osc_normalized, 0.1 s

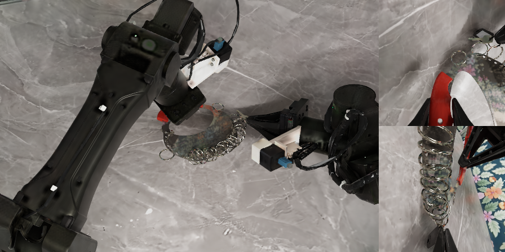R 349 -157 58, 53 75 -41, 68 -8 73, 2. L 397 -35 92, 3 -25 -97, -90 -43 9, 29. Camera 145 8 754, 30 -6 -95, -21 -98 0

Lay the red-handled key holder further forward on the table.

[0.004, 0.000, 0.005, 0.000, 0.000, 0.000, 1.00, 0.000, 0.003, 0.000, 0.000, 0.000, 0.000, 1.00]
